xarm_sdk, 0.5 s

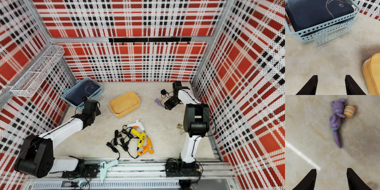R 418 -273 89, 22 19 -96, 66 -75 0, 52. L 362 285 131, 71 28 -64, 43 -90 8, 44. Camera -126 -69 881, 64 0 -77, -1 -100 0
right.set_servo_cartesian([417.8, -273.1, 89.0, -180.0, -16.8, 41.5])
right.set_gripper_position(502)
left.set_servo_cartesian([362.2, 285.4, 131.3, 172.5, -49.5, 31.3])
left.set_gripper_position(429)

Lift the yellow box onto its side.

right.set_servo_cartesian([362.4, -308.5, 103.4, -180.8, -15.1, 49.3])
right.set_gripper_position(515)
left.set_servo_cartesian([358.2, 262.6, 127.7, 173.7, -36.4, 31.2])
